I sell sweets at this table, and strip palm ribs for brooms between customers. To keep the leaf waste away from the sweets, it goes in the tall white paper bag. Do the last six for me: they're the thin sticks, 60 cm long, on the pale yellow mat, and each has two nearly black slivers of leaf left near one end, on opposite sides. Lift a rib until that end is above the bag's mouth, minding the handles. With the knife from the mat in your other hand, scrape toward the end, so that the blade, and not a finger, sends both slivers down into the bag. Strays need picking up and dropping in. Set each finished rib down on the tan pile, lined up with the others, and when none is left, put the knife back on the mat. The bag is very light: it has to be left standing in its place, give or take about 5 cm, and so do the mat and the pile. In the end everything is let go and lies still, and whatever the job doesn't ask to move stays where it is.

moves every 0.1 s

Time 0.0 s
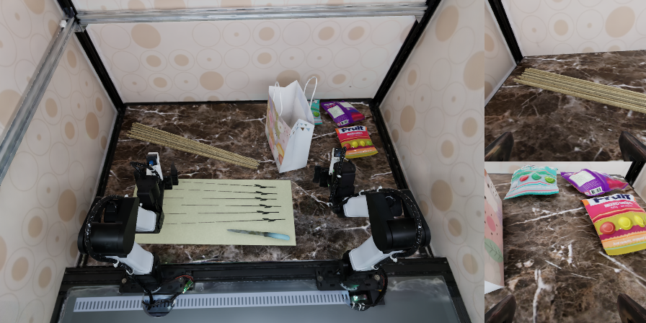C558 R581733388513549586599494488093 L425720387490523597599509508093

R501495494 L501501500498498497495
R501490487 L501502500496496495495
R491482471498493499487 L503503501491492488486
R481474459497487498487 L505500503489488483489
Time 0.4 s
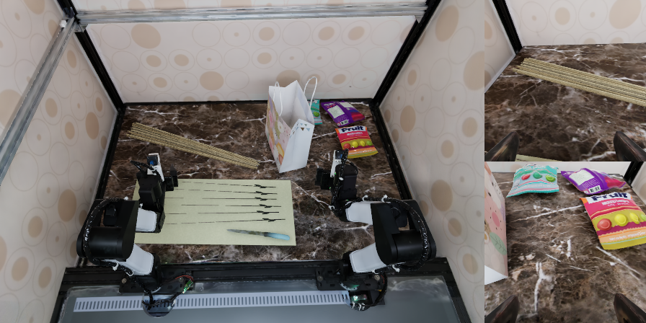C558 R581729383511549586599494490084 L426722386488530595599505511081

R460481449494474496483 L506499504486483478481
R444495442489465493489 L505507500481480475487
R436514439483458491484 L504515495476477473480
R435524438480456489489 L503519491473475472487
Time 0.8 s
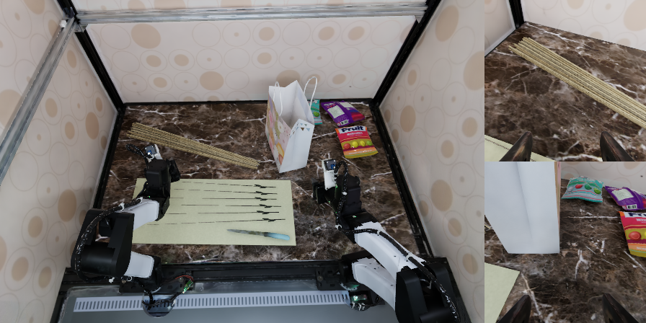C558 R564721368485551585597490523063 L429721389483547587595485527056

R438525439479455489484 L505518488471473472480
R438522440480455489489 L506517485469472471487
R441514443482455491485 L508520481466470471480
R441504447486455493491 L509524477463469470487
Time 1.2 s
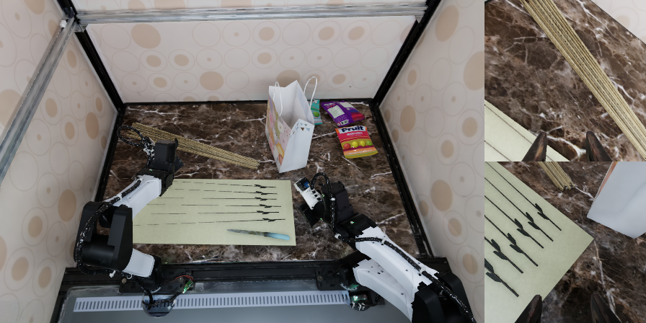C558 R545727350457568560574489566043 L432721391481571568578469555031

R443505449487455494495 L512526473461468469486
R444509449487455494500 L515526470460468469493
R450515452488458495500 L516527468460467469500
R454519456490462496500 L516527467460466470500
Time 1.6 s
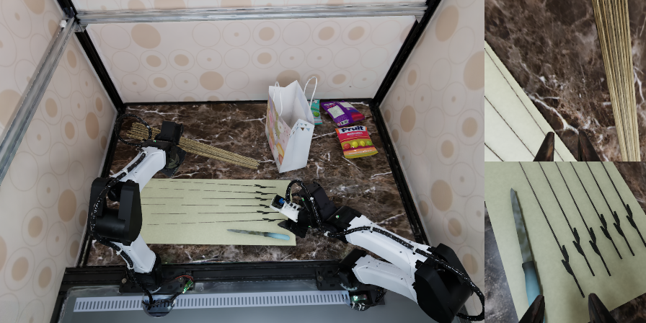C558 R530731337444577530542496591041 L437726390489590541553470579020

R467523467493472498500 L515527468461467473500
R475523479497480501500 L516525469463469475500
R484516493500489504500 L514528471469475480500
R490513496501493504500 L512531473474479484500
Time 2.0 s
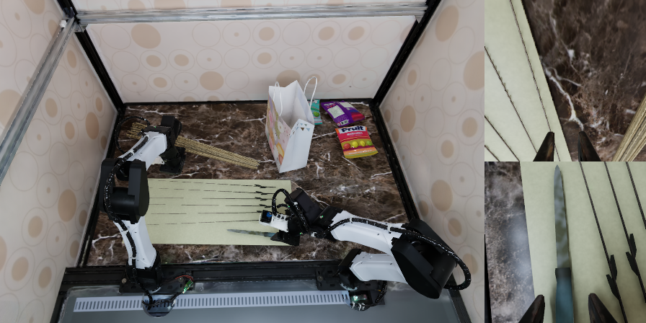C558 R523741328443582510520502598041 L440734388505599512522487597020

R493506497501495504500 L508528476481486490500
R494500498501496504500 L506522482487491494500
R495499498501497503500 L503512486491495496500
R497500496500497502500 L501508486493496498500
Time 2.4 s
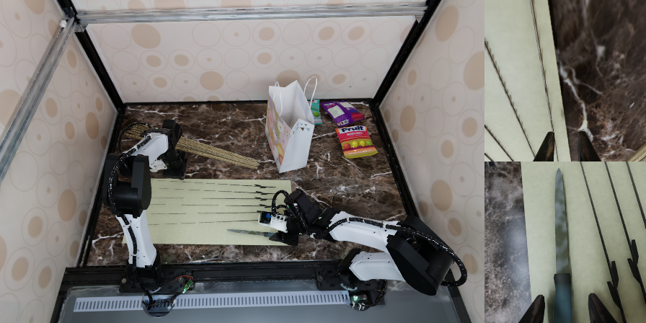C558 R522742329441580511518500598041 L442741386512599503512495599020

R498501496 L500507485492497498500
R499501495 L499507484492497499500
R499501496 L499506484492497499500
R500501496 L498506484492497499500
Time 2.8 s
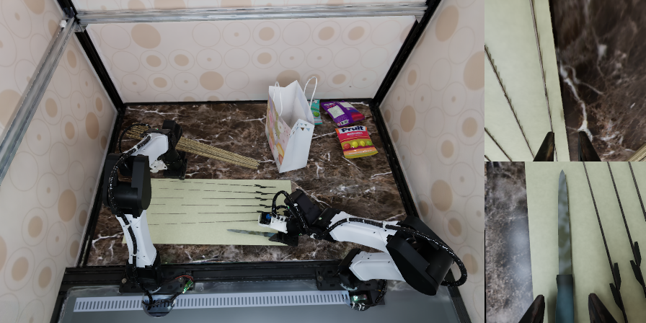C558 R521742328440579509516501599041 L443741385513599503511496599020

R500501498 L498506485492498500500
L499504488494499500500
L500502491496499500500
L500500495
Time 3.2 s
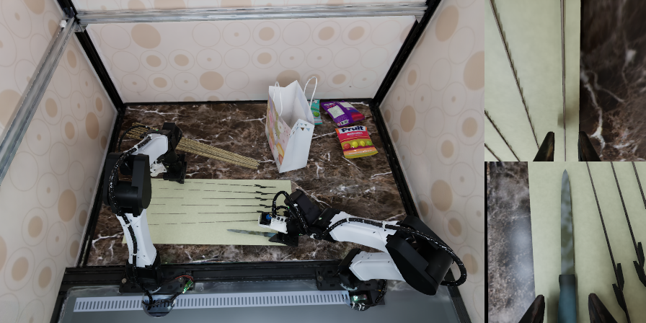C558 R521742327440579509516501599041 L442743382513599497509501600020

L500499498
hold
hold
hold
hold
L500499502
hold
L500499502
L500499502
L500499502
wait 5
R501502501
R503504502500499500500
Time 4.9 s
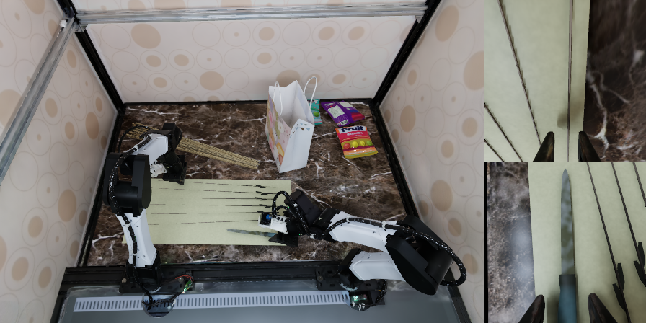C558 R521742327440579508515501599041 L442743381513599497509502600020

R503504502
R504505502500498500500
R505505501
R504504501
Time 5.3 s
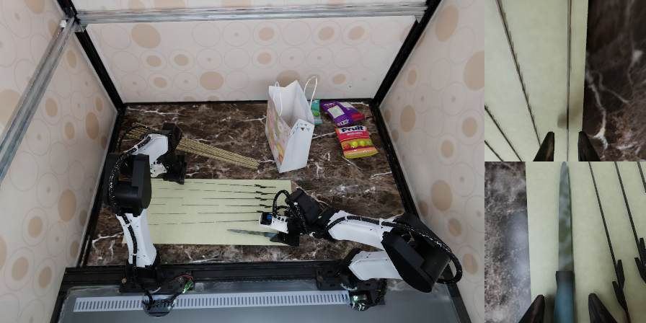C558 R523744328441580507515502599041 L442743382513599497509502600020

R504505499
R504505499
R504504499
R505504499
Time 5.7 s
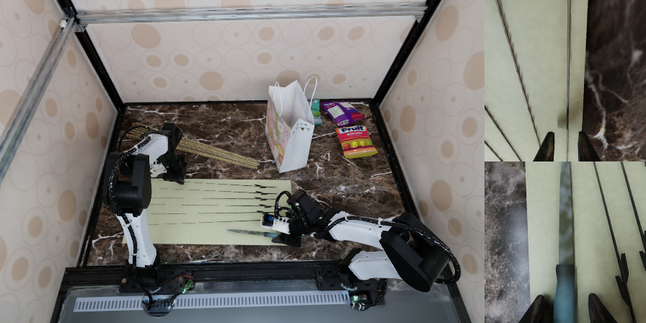C558 R524745328440580507514502599041 L442743382513599497509502600020

R505505500
R505505499
R500500500
R500500500500500500500
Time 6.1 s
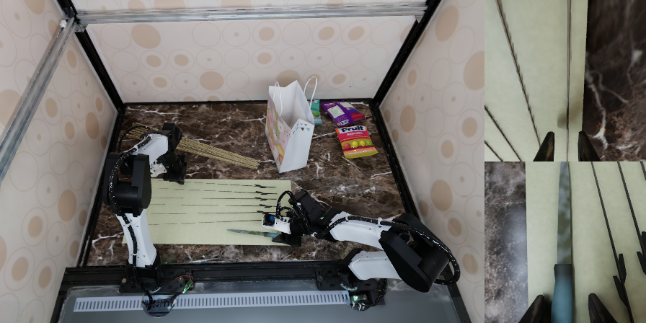C558 R524745328439579508513501599041 L442743382513599497509502600020

hold
hold
R501501501500500500485
R502502500500500500485
R502502500500500500467
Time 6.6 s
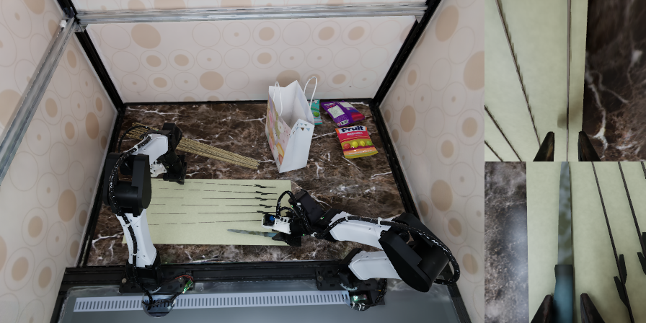C558 R524745328439579507513501599022 L442743382513599497509502600020

R502502500500500499474
R502502500500501499484
R502502500500501499484
R502502500500501499484
R502496500
R502491500
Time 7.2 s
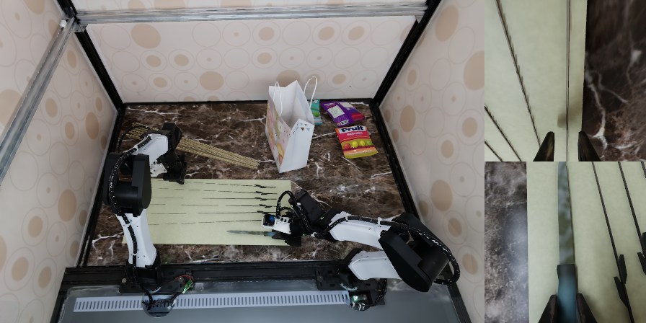C558 R524745328439579507513501599017 L442743382513599497509502600020

R502479500
R501467501
R499470504
R499481503
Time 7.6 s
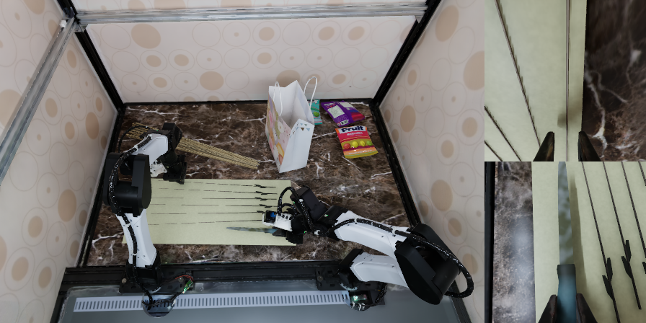C558 R524738328438578508513500599017 L442743382513599497509502600020

R502495499
R502497499
R500495502
R499494503
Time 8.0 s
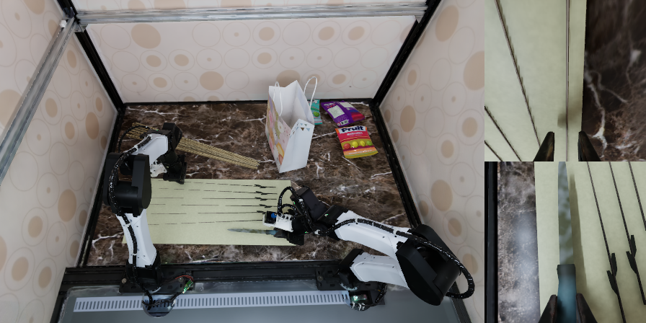C558 R525739327440580506513502599017 L442743382513599497509502600020

R498494504
R498494504
R499496503
R499497501
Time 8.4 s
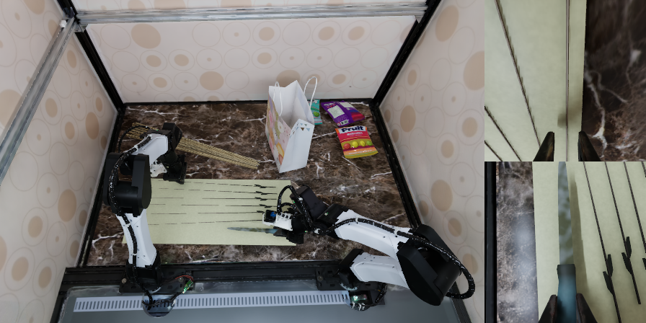C558 R524738328440579507513501599017 L442743382513599497509502600020

R499498501
hold
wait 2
L500502498
L500505497
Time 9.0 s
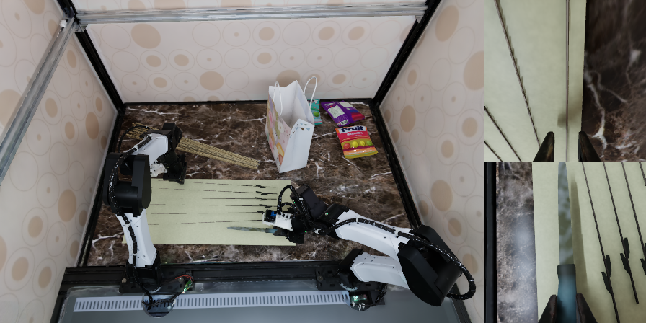C558 R524737328440579508514501599017 L442743382513599497509501600020

L500505497
L500508495
L500511492
L500514491
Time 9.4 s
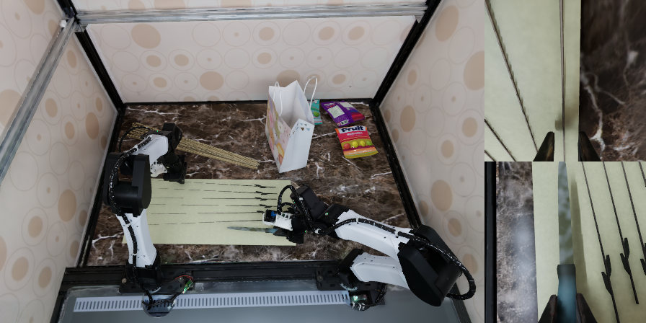C558 R524737328439579508514501599017 L442744382513599498509500600020

L500514492
L500514494
L500515494
L500517494
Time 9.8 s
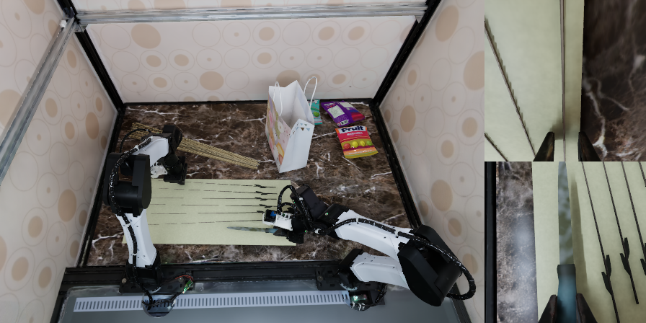C558 R524737328439579508514501599017 L442745382513599500509499600020

L500518493497500500500
L500500500500500500500
hold
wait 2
L500501500500500500488
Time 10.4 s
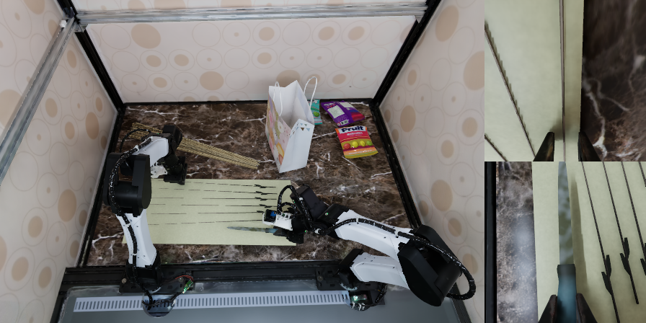C558 R524737328439579508514501599017 L442745382513599500509499600017

L500502500500500500488
L500502500500500500485
L500502500500500500492
L500502500
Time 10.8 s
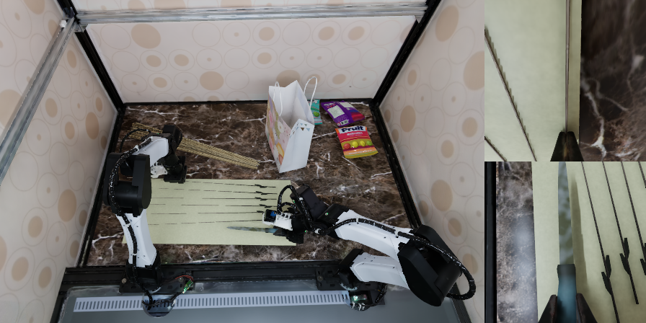C558 R524737328439579508514501599017 L442745383513599500509499600001

L500502499
L500502499
L500497498
L500492498
L500479496
L500465494
L500450490
L500443484
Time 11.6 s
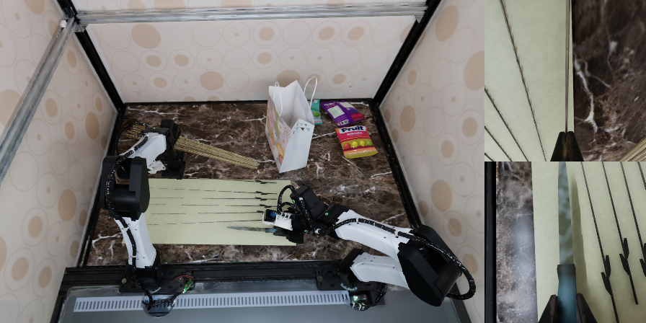C558 R524737328439579508514501599017 L442736383514599503509496600001

L500446475
L500451469496500500500
L500470474495500500500
L500485482495500501500
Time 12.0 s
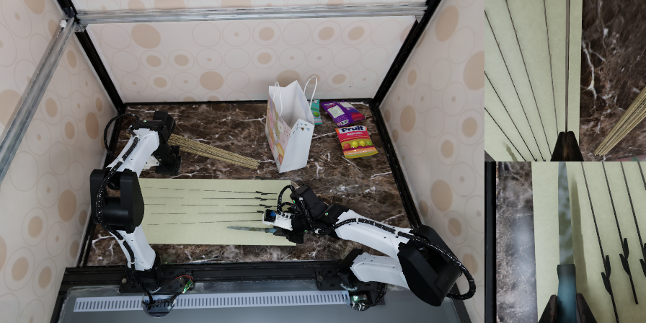C558 R524737328439579508514501599017 L442721378514599504509495599001

L501496489495500501500
L501499492496499500500
L500499495
L501499497
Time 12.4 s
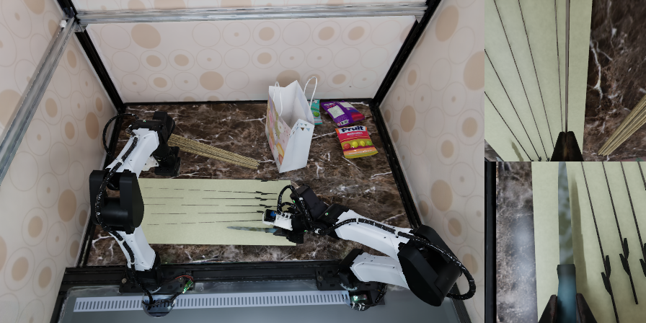C558 R524737328439579508514501599017 L442721376513599501509498600001

L501499498
hold
hold
hold
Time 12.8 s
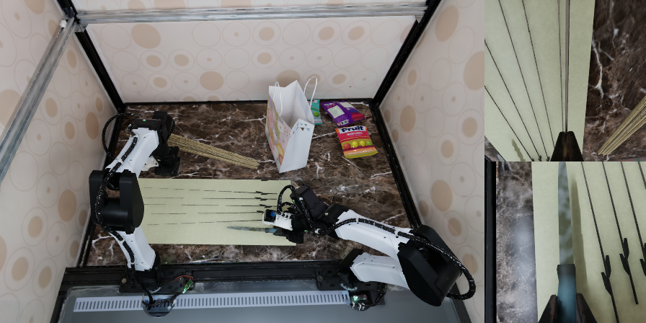C558 R524737328439579508514501599017 L442720375513599500508498600001

hold
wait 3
R504493503502503501490 L496493503507496504500
R508486507504506501490 L492484505514492509500
R518467518510514502490 L491462496526490514500
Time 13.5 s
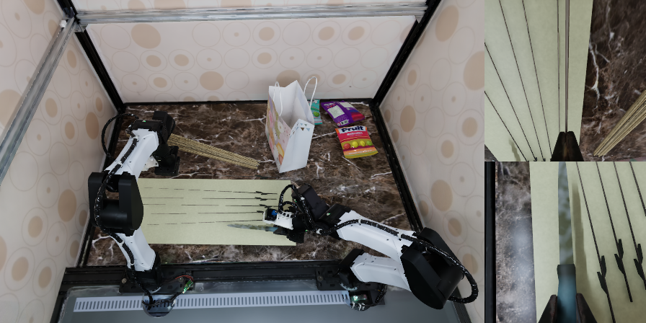C558 R525735329438578512516498599017 L441718376510599506504493600001

R528453526514521502490 L492442486535489517500
R537440534518528502490 L493428479543491518500
R542437537519531501490 L493423479547491518500
R545439538517534499490 L491425482548493520500
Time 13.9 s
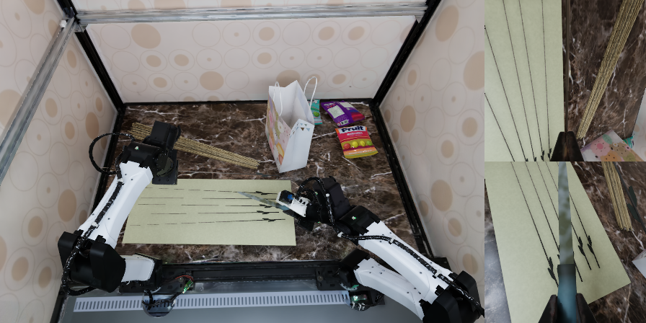C558 R533713341439566543541479589017 L443696365495589546506455589001

R547440539517536499490 L490424486548493521500
R548439540517537500490 L491419490548495522500
R549437542518539501490 L492411492548496522500
R547434547519539501490 L497406494546497522500
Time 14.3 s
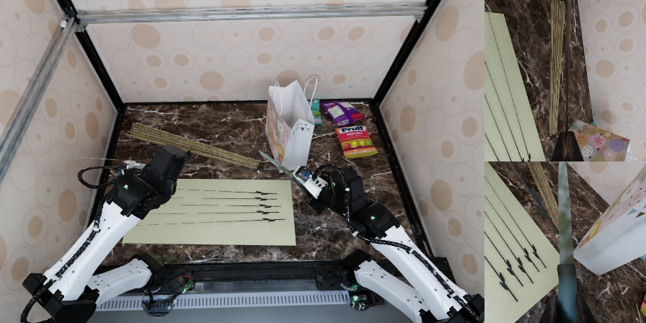C558 R544693353457555572568466566017 L446673358486558580521423560001

R545432552519539501490 L502401494544498521500
R540432559519538501490 L509395496540498520500
R535434564518537500490 L512392496537498518500
R529438561518534500490 L518392498532497516500
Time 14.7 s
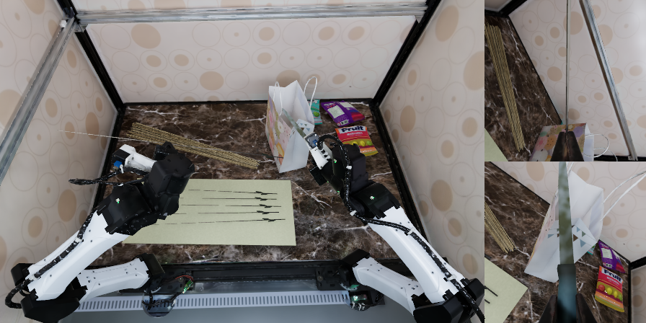C558 R552676371484545588583458536017 L453644355487522597540412526001

R526441556518532501490 L524395500527498515500
R524448546517527501490 L530402505523497516500
R522453539515524502490 L533410509519497516500
R519464528513519501490 L533418512518497517500
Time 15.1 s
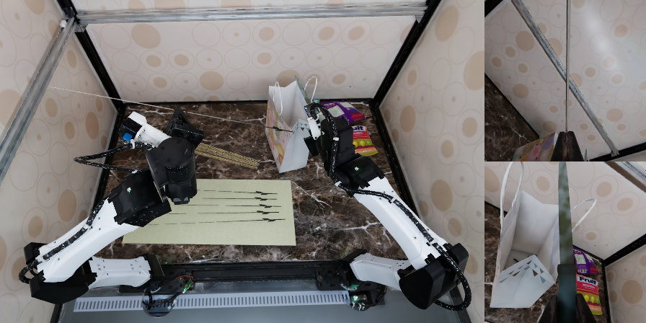C558 R555665386504536593588454514017 L466618359487500599555417507001

R516472520511516501490 L535422514517498517500
R514478510509512502490 L536432515517498518500
R512481505508509502490 L539439517517498519500
R510482502507507502490 L545455520516498520500
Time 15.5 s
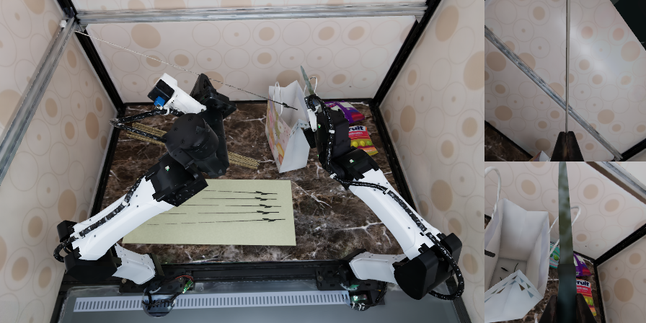C558 R557663390511533594588453506017 L481602366487485598570429498001

R509484501506506502490 L550465522516498521500
R506486501506505502490 L549478521514498520500
R503488501506505502490 L545484520513498518500
R495494501505504502490 L536489516512498515500
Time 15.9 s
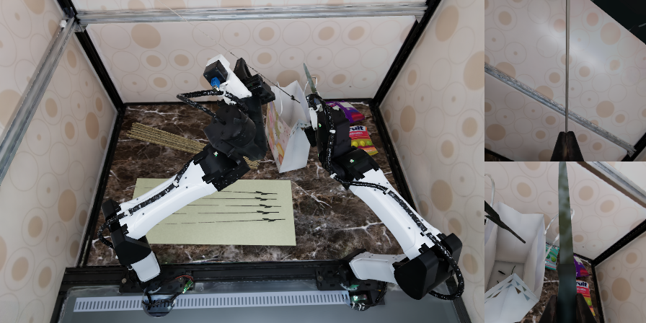C558 R557662390513531594589454503017 L501601375491475597585447494001

R490499501504504501490 L530491513511499512500
R484503502503503501490 L523493509509500509500
R484506502503503501490 L518493507508500506500
R489504501503504501490 L511492504507500504500
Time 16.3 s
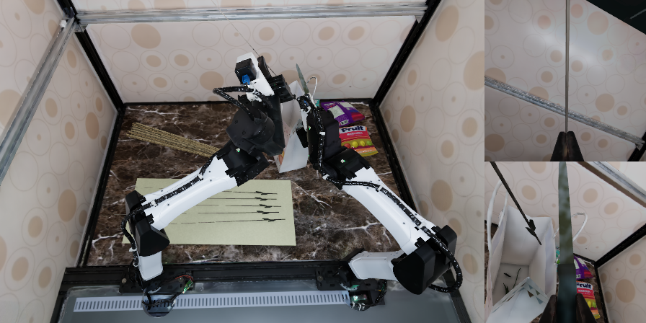C558 R552663390513530594589454503017 L510604379494471596591458493001

R493502500503504501490 L507492503506500502500
R498502500502504501490 L502491501506500500500
R501501500502504501490 L499489499506500499500
R502501500502503500490 L497489499505501498500
